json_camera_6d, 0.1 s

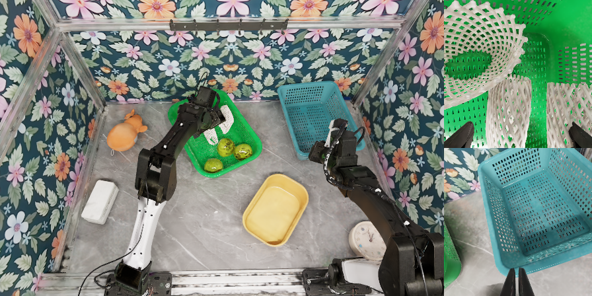R 327 -8 924, -1 -35 94, 96 26 11, 4. L -52 -94 1093, 14 5 99, 86 -50 -9, 93. Camera 965, 0 -53 -85
{"right": {"position": [0.327, -0.008, 0.924], "rotation": [0.287, -0.897, -0.336, 0.958, 0.265, 0.112], "gripper": 0.004}, "left": {"position": [-0.052, -0.094, 1.093], "rotation": [-0.493, -0.862, 0.117, 0.859, -0.504, -0.093], "gripper": 0.093}}

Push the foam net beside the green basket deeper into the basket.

{"right": {"position": [0.254, -0.037, 0.949], "rotation": [0.170, -0.953, -0.252, 0.968, 0.114, 0.223], "gripper": 0.003}, "left": {"position": [-0.055, -0.071, 1.108], "rotation": [-0.524, -0.821, 0.227, 0.837, -0.545, -0.038], "gripper": 0.093}}
